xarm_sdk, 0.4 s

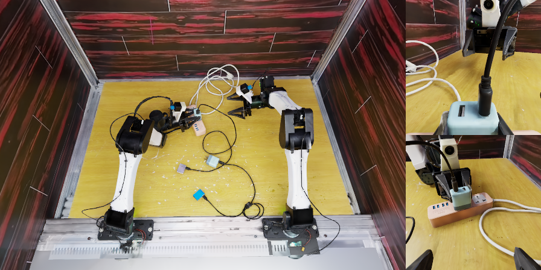R 507 -111 90, 3 97 -24, 100 -4 -3, 81. L 482 43 60, 31 -95 6, -95 -31 1, 41. Camera -143 12 951, 50 0 -86, -1 -100 -1
right.set_servo_cartesian([507.5, -111.1, 89.5, -173.7, -76.1, 81.8])
right.set_gripper_position(743)
left.set_servo_cartesian([482.5, 43.0, 59.8, 5.4, -86.5, 102.8])
left.set_gripper_position(372)

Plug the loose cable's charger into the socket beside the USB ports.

right.set_gripper_position(755)
left.set_servo_cartesian([475.1, 59.4, 60.7, 2.3, -86.6, 105.3])
left.set_gripper_position(509)
